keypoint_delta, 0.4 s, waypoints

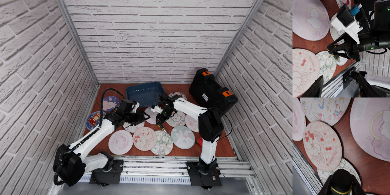R 97 794 400, -41 89 -20, 64 44 64, 30. L 0 682 370, 76 59 26, 62 -79 0, 58. Camera 886, 1 78 63, 100 -1 0

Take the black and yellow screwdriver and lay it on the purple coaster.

R506456510431444572393432513 L499500500499502499504495500
